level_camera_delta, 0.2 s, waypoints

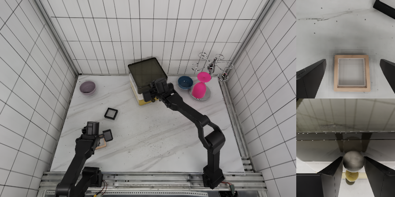R 41 816 591, -31 59 74, 93 1 38, 27. L -295 921 324, -17 86 49, 95 2 31, 79. Camera 992, 0 84 54, 100 0 0

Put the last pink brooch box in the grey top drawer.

R504501490499501500496 L500508500500501501503
